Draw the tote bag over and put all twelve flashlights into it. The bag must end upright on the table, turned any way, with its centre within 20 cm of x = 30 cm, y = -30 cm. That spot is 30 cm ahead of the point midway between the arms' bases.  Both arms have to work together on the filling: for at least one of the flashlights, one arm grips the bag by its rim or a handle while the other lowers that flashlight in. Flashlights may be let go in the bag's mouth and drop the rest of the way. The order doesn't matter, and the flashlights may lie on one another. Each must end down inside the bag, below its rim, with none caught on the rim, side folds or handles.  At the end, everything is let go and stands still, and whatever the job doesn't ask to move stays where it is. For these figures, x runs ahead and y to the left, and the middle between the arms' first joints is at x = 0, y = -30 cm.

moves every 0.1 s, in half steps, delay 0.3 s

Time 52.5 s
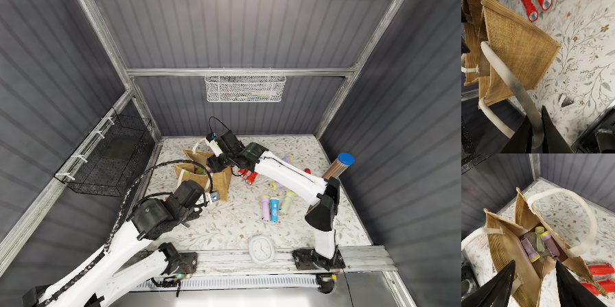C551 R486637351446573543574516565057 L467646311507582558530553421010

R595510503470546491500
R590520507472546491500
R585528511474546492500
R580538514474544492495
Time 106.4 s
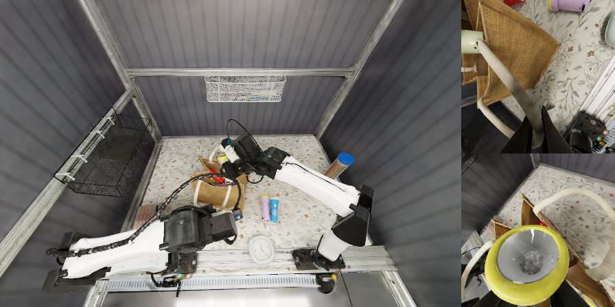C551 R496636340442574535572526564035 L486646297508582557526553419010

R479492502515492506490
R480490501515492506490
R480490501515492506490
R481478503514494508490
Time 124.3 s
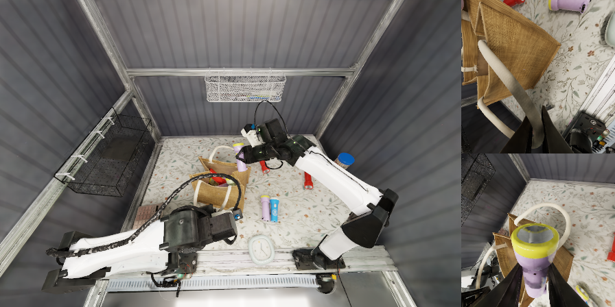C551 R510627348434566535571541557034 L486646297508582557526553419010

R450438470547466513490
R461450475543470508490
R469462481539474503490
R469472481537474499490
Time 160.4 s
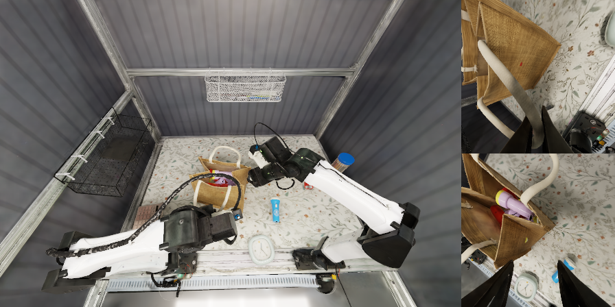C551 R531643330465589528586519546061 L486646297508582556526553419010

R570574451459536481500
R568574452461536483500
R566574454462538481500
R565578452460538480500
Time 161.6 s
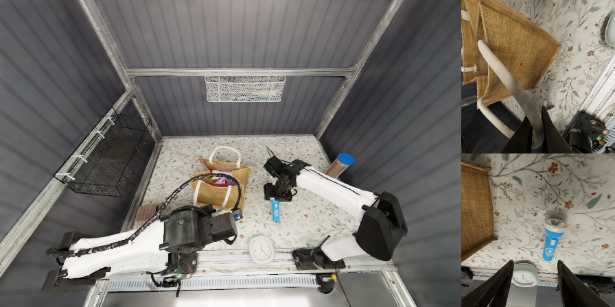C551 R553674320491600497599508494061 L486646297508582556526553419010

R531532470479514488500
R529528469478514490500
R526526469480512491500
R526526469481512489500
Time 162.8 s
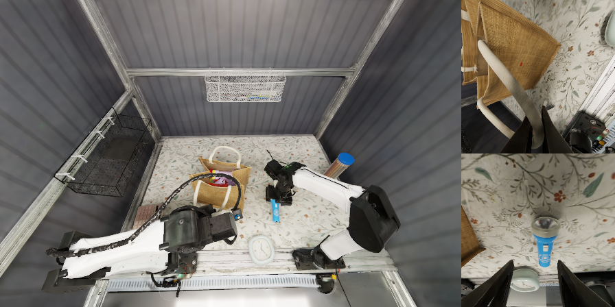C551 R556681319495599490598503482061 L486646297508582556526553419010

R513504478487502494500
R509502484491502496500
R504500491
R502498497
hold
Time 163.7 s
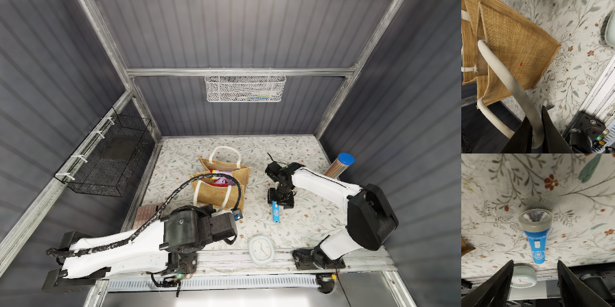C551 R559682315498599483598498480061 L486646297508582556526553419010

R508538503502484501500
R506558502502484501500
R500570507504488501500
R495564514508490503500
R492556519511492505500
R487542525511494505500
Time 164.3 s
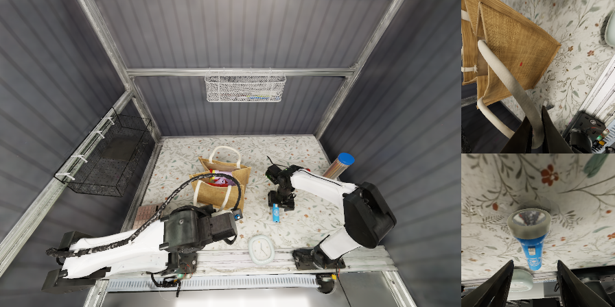C551 R561689313500598480599496484061 L486646297508582556526553419010

R486534527511494505500
R487522525509496504460
R492512519508496503460
R494506513506496502460
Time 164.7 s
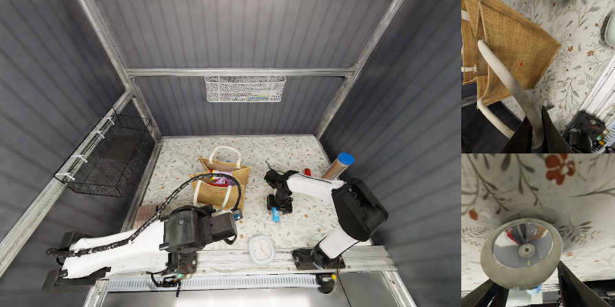C551 R560696314500598481599497485061 L486646297508582556526553419010

R495506511506496502467
R495506511506496502467
R495506511506496502467
R485460514509490508490
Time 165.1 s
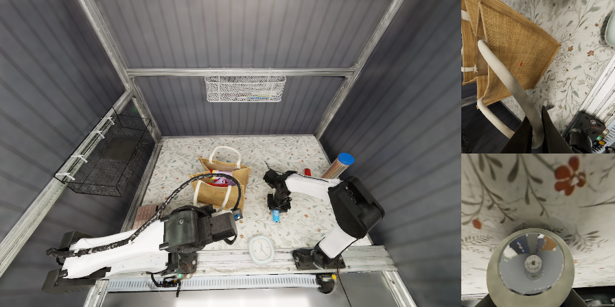C551 R560697314499598481599498485033 L486646297508582556526553419010

R474416516511486512490
R456380521517476521490
R443354519519470528490
R438360505517462531490
R440376492513460531490
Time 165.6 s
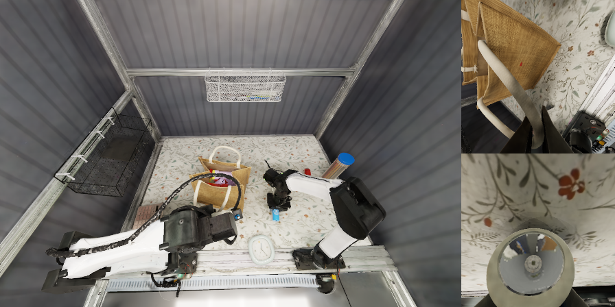C551 R557691318496599486599502489033 L486646297508582556526553419010

R439386489513460531490
R438386491514460532490
R433382495519458533490
R432380499522458535490
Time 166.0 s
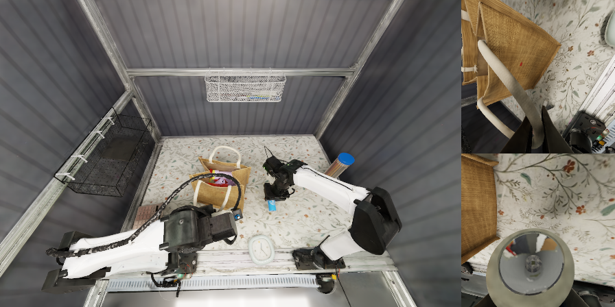C551 R548673321483598495598517507033 L486646297508582556526553419010

R432380499522458535490
R432380499524458536490
R432380499526458535490
R432382499528456534490
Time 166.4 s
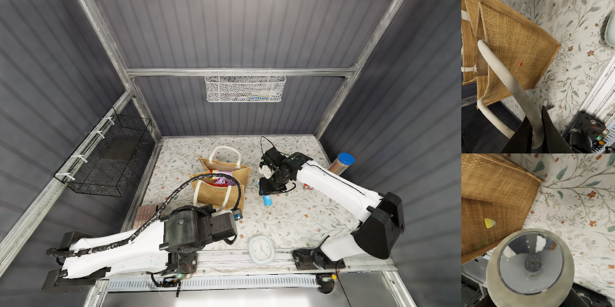C551 R538658324470595501592529527033 L486646297508582556526553419010

R431384501529456532490
R429388504529456532490
R428400506530456531490
R426410505529456528490
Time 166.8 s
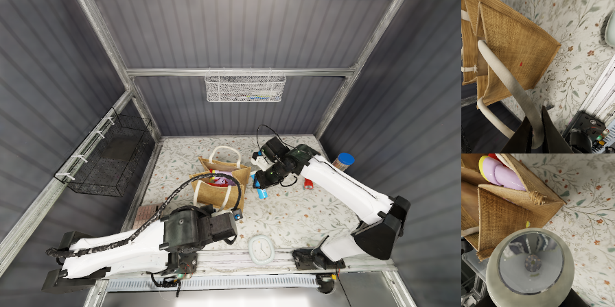C551 R529643326456589506580536548033 L486646297508582556526553419010

R424414503531456529490
R422416504533456530490
R422422504535454530490
R417426508537454531490
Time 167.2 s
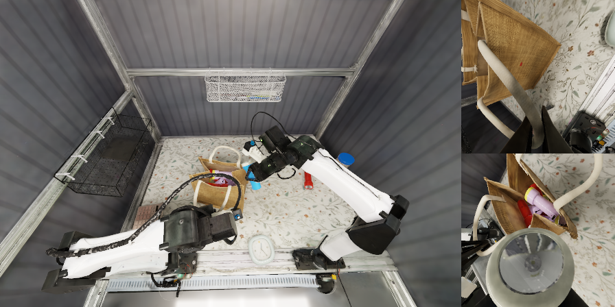C551 R520631329445583509565536567033 L486646297508582556526553419010

R414432508540454530490
R412438507540454530490
R412444507544454528490
R412448507545454529490
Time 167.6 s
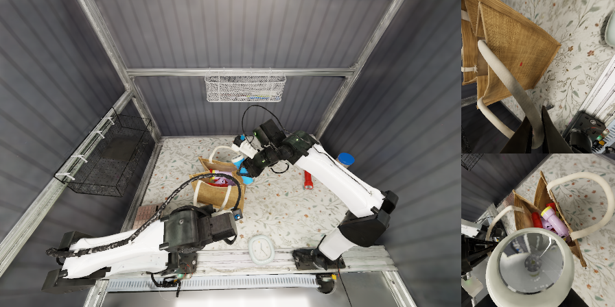C551 R510625331436577508548531582033 L486646297508582556526553419010

R415460509548454526490
R418468509548454522490
R424486511551456514490
R430500510551460507490
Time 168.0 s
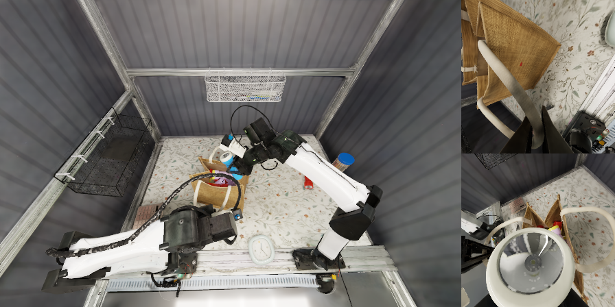C551 R499625333430571507529519594033 L486646297508582556526553419010

R445514508548466502490
R462520510542474500490
R473522511536480498490
R480510508526488501490
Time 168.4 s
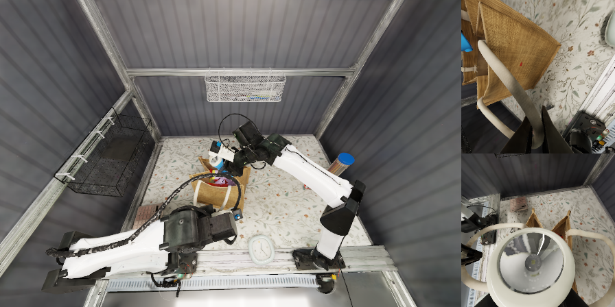C551 R491630335430571506510501600033 L486646297508582556526553419010

R481506506519490504490
R481502503515492506490
R482504502513494506490
R483500500511494505490
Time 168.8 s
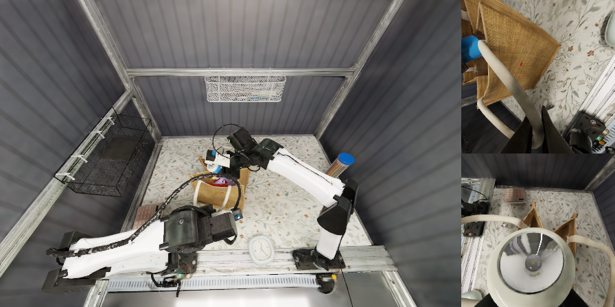C551 R489636336433573509503490599033 L486646297508582556526553419010

R481496499510494507490
R481492499510494507490
R481496499510496507490
R482498497508496506490
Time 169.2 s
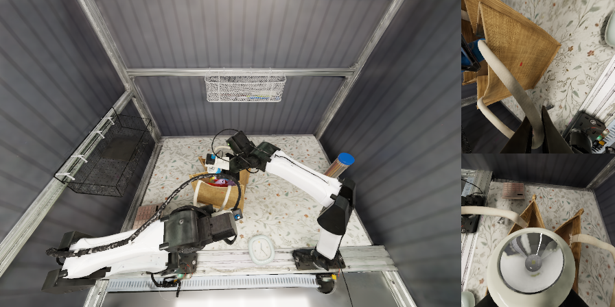C551 R489640336434574510501487599033 L486646297508582556526553419010

R482492497507496507490
R482484497508496510490
R482480497508496510490
R485478497506496509490
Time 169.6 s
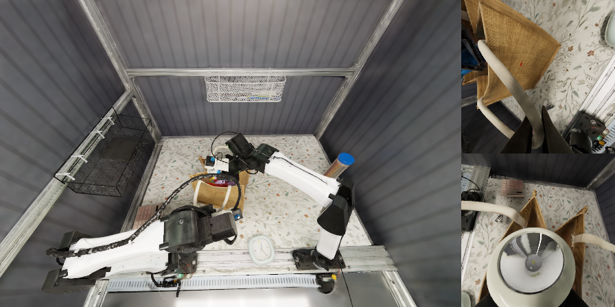C551 R489643336435575511500486599033 L486646297508582556526553419010

R485474497506496509490
R483474496506496509490
R485474497506496509490
R488476496504496508490
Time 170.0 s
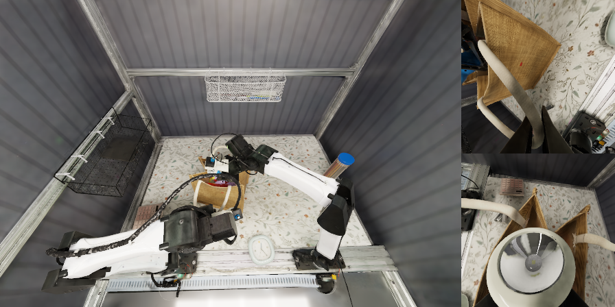C551 R489644337435575511500486599033 L486646297508582556526553419010

R494480498503498507490
R497482500
R498484499
R500484497
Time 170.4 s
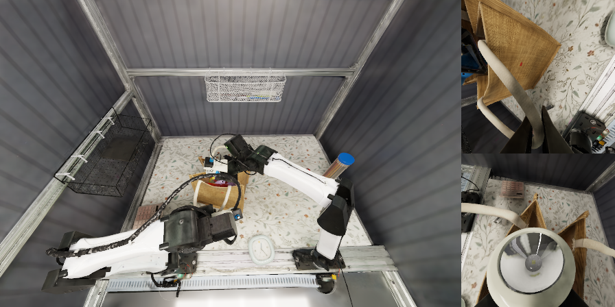C551 R487643336433573512499484599033 L486646297508582556526553419010

R500486497
R501486498
R501488498
R503490500
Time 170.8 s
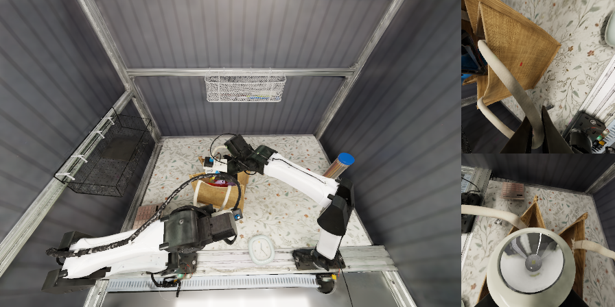C551 R487642336432573511499484599033 L486646297508582556526553419010

R503492500
R502496501
hold
hold
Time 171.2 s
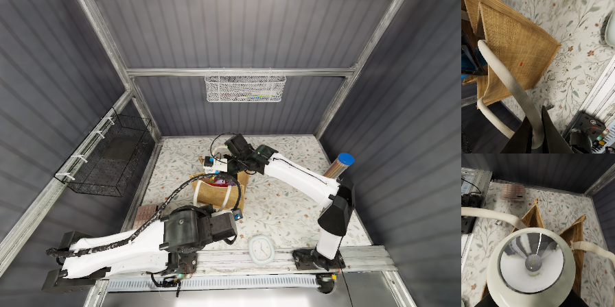C551 R487641336431572511499483599033 L486646297508582556526553419010

R502504501
R502504501
R502504501
R502504501
R502504501
R500504500
R500504500
R500504500500500497525
R502504501500500497525
R502506501500500497522
R503514500
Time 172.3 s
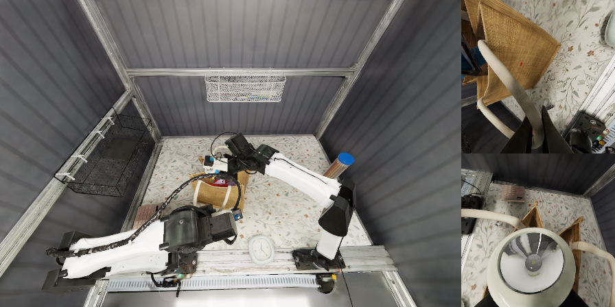C551 R487640336431572512499483598035 L486646297508582556526553419010

R504516498
R504516498
R504514498
R503514500
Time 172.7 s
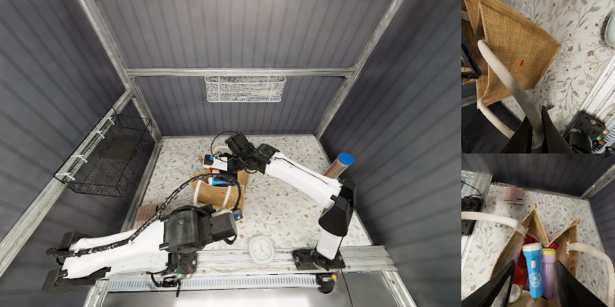C551 R487639336431571512499482598057 L486646297508582556526553419010

R503514500
R502512501
R502512501
R500512500
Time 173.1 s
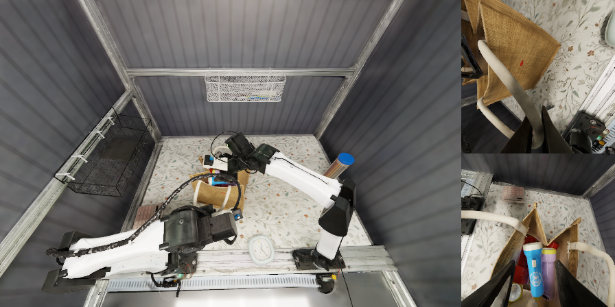C551 R487639336431571512499483598057 L486646297508582556526553419010

R500510500
R500510500
R500508500
R500508500
R499506502
R499504502
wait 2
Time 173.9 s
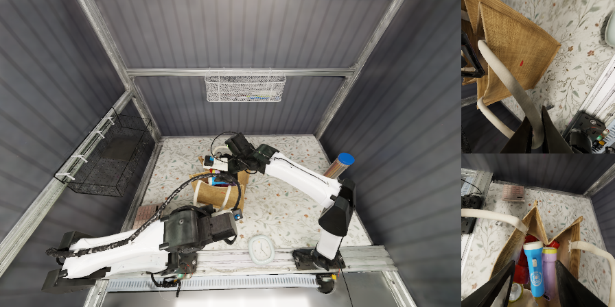C551 R487640336432572512499483599057 L486646297508582556526553419010

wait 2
R529474503498510499500
R558452508495518497500
R582446511493526495500
R597432514493534495500
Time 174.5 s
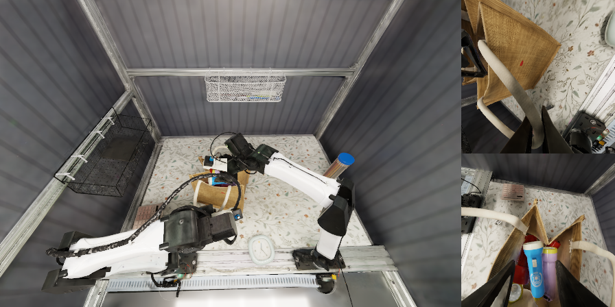C551 R487641336432573511499483599057 L486646297508582556526553419010

R603432516495538497500
R604450512492540494500
R603474513490540493500
R606492513487542491500
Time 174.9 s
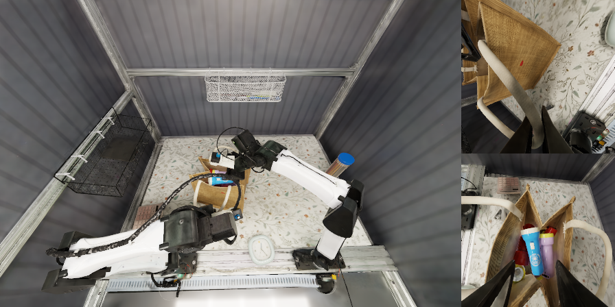C551 R499637338438577517510487599057 L486646297508582556526553419010

R605500514487542491500
R603500513489542492500
R600500514490542493500
R599504513490542493500
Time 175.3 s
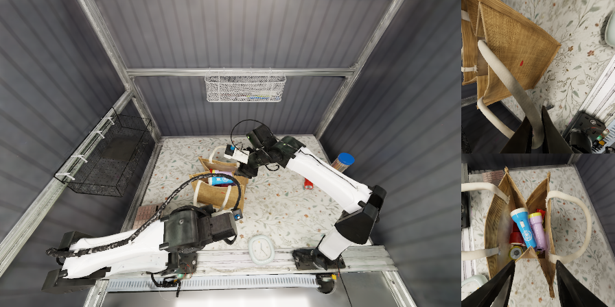C551 R514636341446581523528491596057 L486646297508582556526553419010

R597506514492544494500
R596510513492544494500
R596512513493544495500
R593512514495544497500
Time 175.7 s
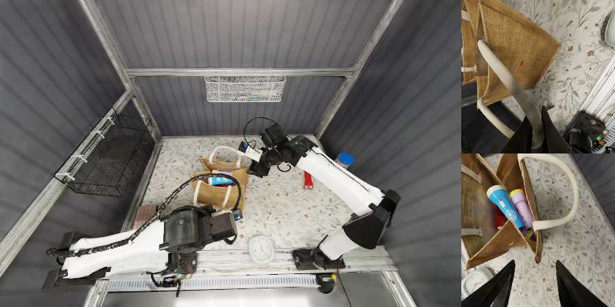C551 R529639344456586528546494589057 L486646297508582556526553419010

R593514514497544498500
R590514514500544497500
R588514517501544498500
R584512522503544500500
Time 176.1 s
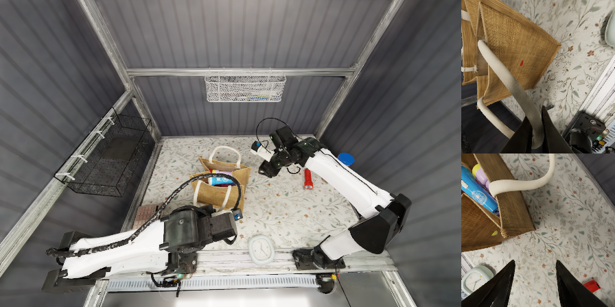C551 R543645346467589531563497577057 L486646297508582556526553419010

R585512525503544500500
R583514524504544498500
R583516524504544498500
R583516521506544499500
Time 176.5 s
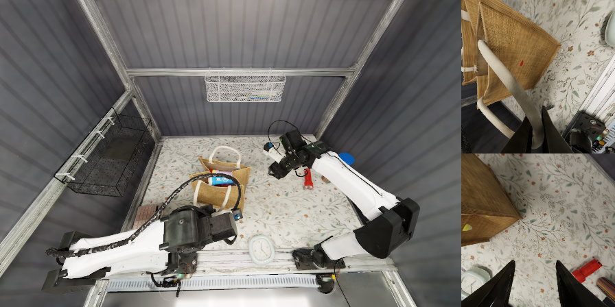C551 R557651348477592532578497563057 L486646297508582556526553419010

R583516524507544497500
R583518524507544497500
R582518526505544496500
R583522524505544496500
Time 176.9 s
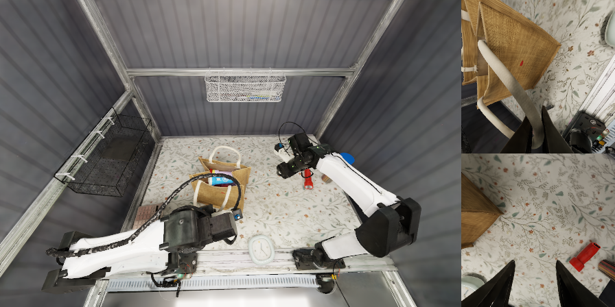C551 R570658350487594532589496546057 L486646297508582556526553419010

R583528524503544495500
R583536524502544494500
R583542524499544494500
R583542524499544494500
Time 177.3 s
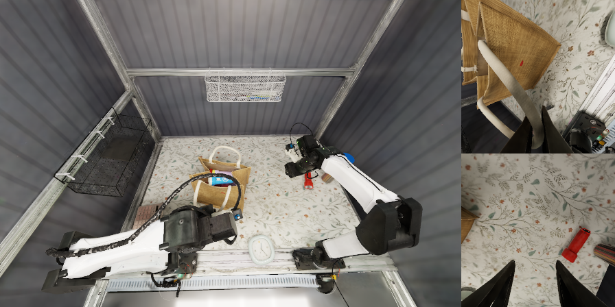C551 R583662353496594534596494527057 L486646297508582556526553419010

R583540524502542494500
R584540522502542494500
R580538522502540494500
R571532520502536494500
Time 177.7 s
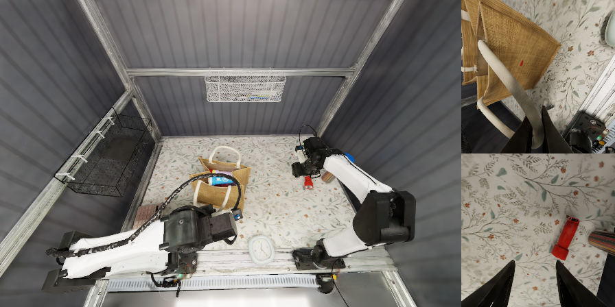C551 R595670355506595530599492507057 L486646297508582556526553419010

R559526517502530494500
R540512513503522495500
R535506512505518496500
R532504513505518496500
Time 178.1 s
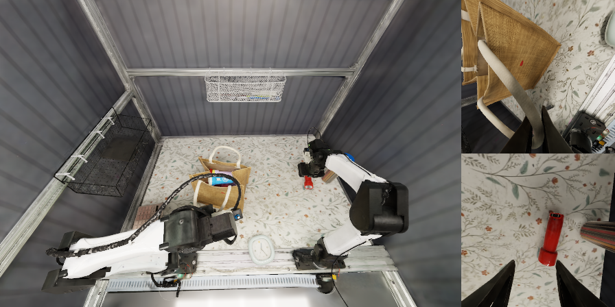C551 R605677357513596526599489491057 L486646297508582556526553419010

R535506512503518495500
R532506513503516495500
R530502513503514495500
R529498515505514496500
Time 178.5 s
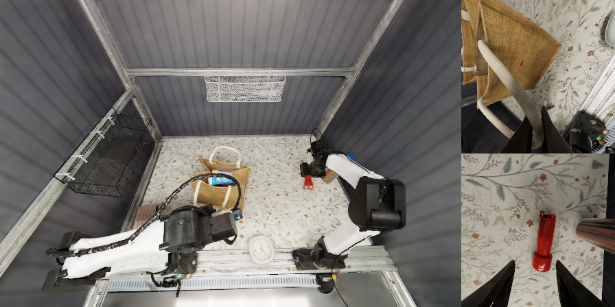C551 R609680358515596524598488485057 L486646297508582556526553419010

R529498515505514496500
R529496518507514497500
R525490517508512496500
R519486518508510496500
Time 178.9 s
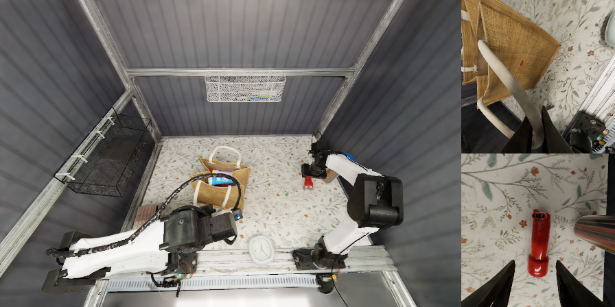C551 R612682357517596521597487481057 L486646297508582556526553419010

R515484517508508496500
R513484516508508496500
R513484516507506497500
R511484515507506497500
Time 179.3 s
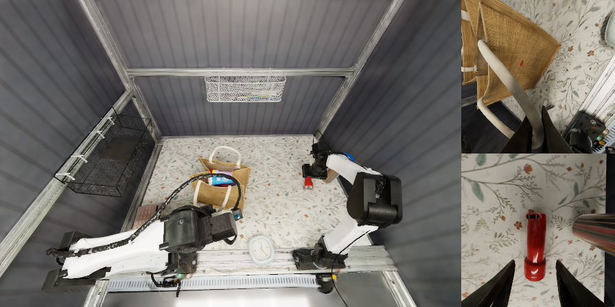C551 R613683358518596521597486479057 L486646297508582556526553419010

R511486512507506497500
R508492506504504498500
R504496501
R502498501
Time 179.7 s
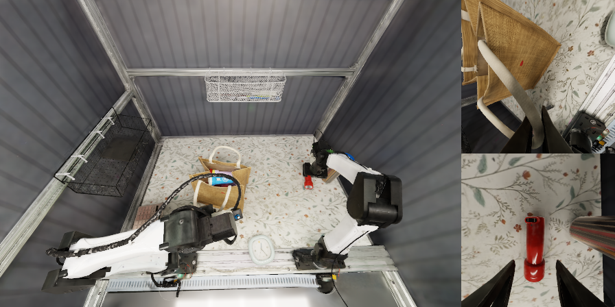C551 R614682359519595523596486477057 L486646297508582556526553419010

hold
hold
R502518501
R502540501
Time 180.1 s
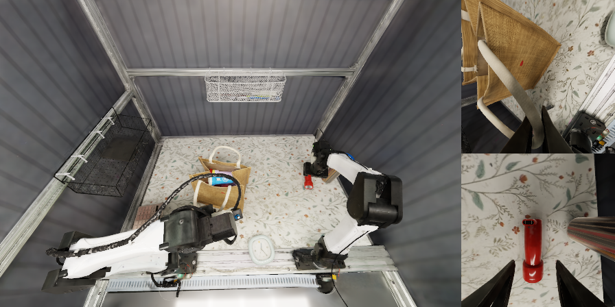C551 R615682359520595523596486476057 L486646297508582556526553419010

R503560500
R500580490
R498578489
R499568492
R500552500
